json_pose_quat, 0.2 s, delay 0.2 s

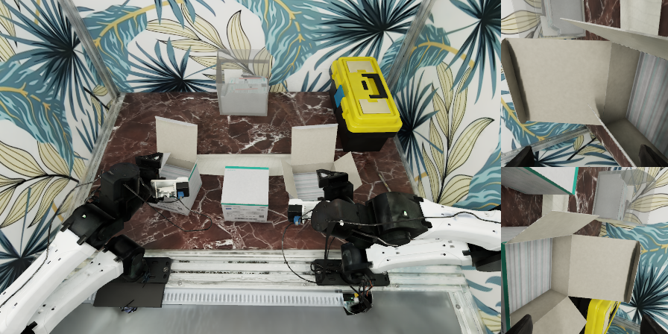R 149 -198 233, 85 24 -48, 46 14 88, 80. L 227 228 193, 89 -17 -43, -42 9 -90, 79. Camera -200 -34 832, 56 2 -83, 1 -100 -1
{"right": {"position": [0.149, -0.198, 0.233], "rotation": [0.311, 0.516, 0.688, 0.405], "gripper": 0.080}, "left": {"position": [0.227, 0.228, 0.193], "rotation": [0.343, -0.534, 0.654, -0.412], "gripper": 0.079}}

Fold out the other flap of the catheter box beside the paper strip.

{"right": {"rotation": [0.311, 0.515, 0.688, 0.404]}, "left": {"position": [0.215, 0.229, 0.182], "rotation": [0.345, -0.540, 0.651, -0.408], "gripper": 0.080}}
